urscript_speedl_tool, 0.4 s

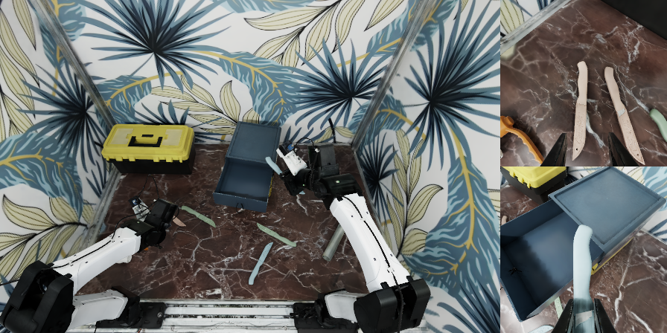R 114 632 455, -45 66 60, 79 -3 62, 18. L -348 824 383, -41 73 55, 77 -5 64, 39. Camera 920, 1 79 61, 100 -1 0

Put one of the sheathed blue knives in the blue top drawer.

speedl(in_tool([0.097, -0.154, 0.170, 0.07, -0.13, -0.08]), a=5) # right
rq_move(255) # right
speedl(in_tool([-0.001, 0.000, 0.001, 0.00, 0.00, 0.00]), a=5) # left
rq_move(146) # left
